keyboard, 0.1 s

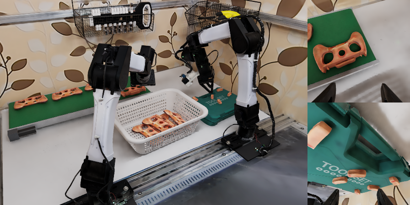R 263 530 991, 37 92 -9, 25 -1 97, 52. L -56 501 999, -8 66 75, 99 -1 12, 60. Camera 634, 0 52 85, 100 1 0

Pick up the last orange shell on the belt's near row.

R> x1 L> a3 f2 w5 q2
